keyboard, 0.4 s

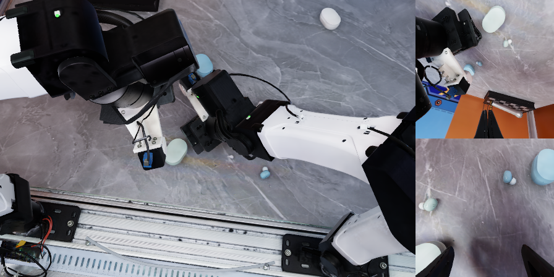R -6 656 345, -35 80 49, 78 -5 63, 80. L -92 476 303, 11 88 46, -97 20 -16, 0. Camera 701, 0 91 42, 100 0 0

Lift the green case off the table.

R> a27 f5 s45 q11 j1
